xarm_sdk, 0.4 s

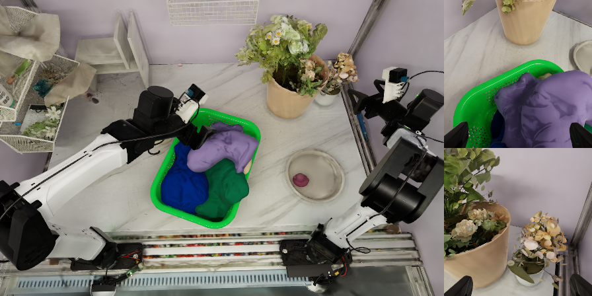R 435 -472 222, 92 34 -18, 35 -94 -1, 91. L 327 20 224, 51 -65 -57, -78 -62 1, 91. Camera -99 -29 859, 47 -1 -88, -2 -100 0
right.set_servo_cartesian([434.8, -472.4, 222.2, -177.3, -79.7, 17.5])
right.set_gripper_position(848)
left.set_servo_cartesian([327.3, 19.6, 224.0, 178.6, -55.5, -50.3])
left.set_gripper_position(847)

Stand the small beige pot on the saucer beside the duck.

right.set_servo_cartesian([434.8, -472.4, 222.3, -177.8, -79.8, 18.1])
right.set_gripper_position(850)
left.set_servo_cartesian([344.0, 74.7, 219.0, 178.6, -61.1, -47.9])
left.set_gripper_position(846)
